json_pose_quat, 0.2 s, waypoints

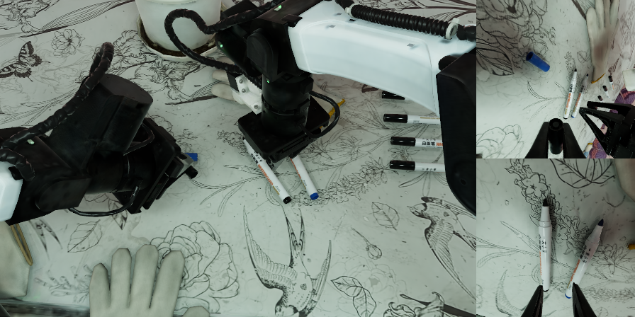R 282 -36 52, -3 -3 -100, 60 -80 1, 29. L 241 97 82, 48 -46 -74, 54 -51 67, 13. Camera -108 -5 703, 51 4 -86, 7 -100 0
{"right": {"position": [0.282, -0.036, 0.052], "rotation": [0.009, 0.948, 0.319, -0.018], "gripper": 0.029}, "left": {"position": [0.241, 0.097, 0.082], "rotation": [0.331, 0.858, 0.368, 0.139], "gripper": 0.013}}

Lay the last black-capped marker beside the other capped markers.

{"right": {"position": [0.283, -0.022, 0.052], "rotation": [0.003, 0.955, 0.297, -0.007], "gripper": 0.027}, "left": {"position": [0.240, 0.098, 0.083], "rotation": [0.325, 0.859, 0.370, 0.140], "gripper": 0.000}}
